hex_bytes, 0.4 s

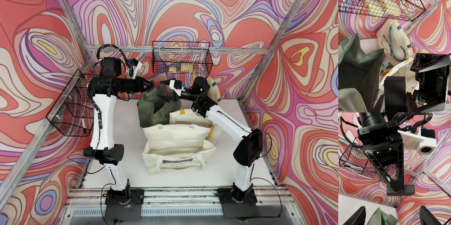R -33 452 508, -98 -10 14, 17 -49 86, 69. L -89 440 516, 72 47 51, 69 -56 -46, 25. Camera 886, 1 78 63, 100 -1 0

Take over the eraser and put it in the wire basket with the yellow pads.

8008008008008008003D18028097F7800800800C91
